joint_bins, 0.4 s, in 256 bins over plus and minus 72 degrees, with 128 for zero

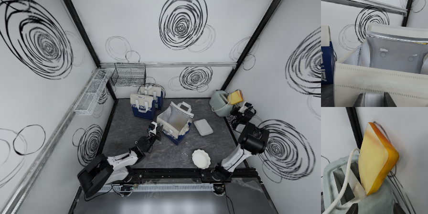R joints -36 110 57 47 -17 9, 470 -577 195, 95 -31 -11, -32 -93 -18, 41. L joints -46 67 15 56 -13 -7, 274 75 235, 84 -55 5, -55 -83 12, 22. Camera -104 83 901, 64 -1 -77, -1 -100 0

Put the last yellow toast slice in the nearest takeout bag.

128 129 128 129 128 128 115 128 128 128 128 128 128 34
